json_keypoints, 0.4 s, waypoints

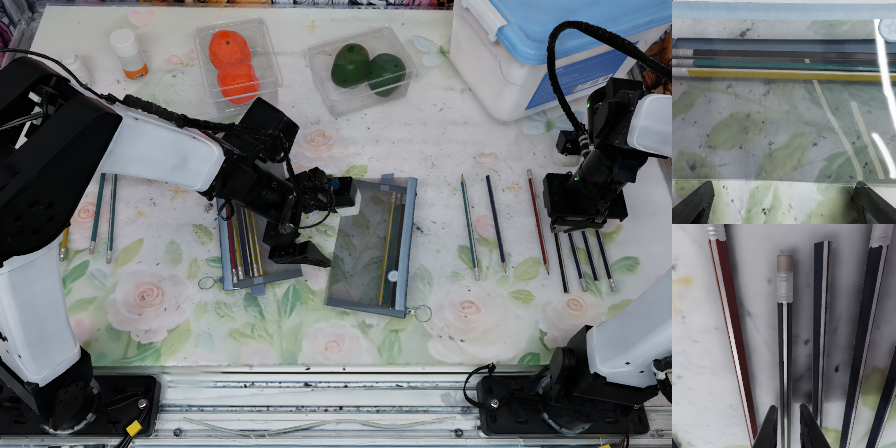R 260 -359 20, 2 -1 -100, -6 -100 1, 15. L 245 -9 14, -11 -68 -72, -99 16 0, 90. Camera -119 -8 704, 48 -2 -88, 0 -100 2
{"right": {"points": [257.4, -357.9, 139.7, 260.7, -341.7, 19.6, 258.5, -376.5, 19.9]}, "left": {"points": [258.4, 73.6, 100.2, 191.0, 0.0, 13.8, 299.2, -17.1, 13.6]}}

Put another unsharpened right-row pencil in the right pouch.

{"right": {"points": [252.8, -355.7, 133.0, 254.7, -338.9, 12.8, 252.3, -374.8, 13.2]}, "left": {"points": [258.2, 73.4, 99.8, 190.3, -0.1, 13.8, 299.0, -17.8, 13.6]}}
